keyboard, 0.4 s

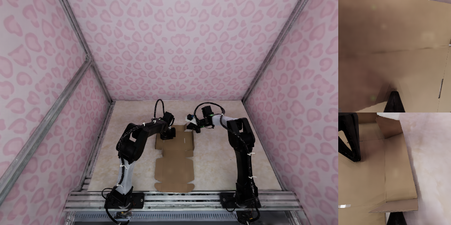R 135 863 565, -82 57 6, 10 4 99, 0. L 23 876 494, 36 92 16, 93 -36 -3, 0. Camera 892, 0 77 63, 100 0 0

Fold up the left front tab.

R> d21 r30 k4 e17 l7 z13 L> d1
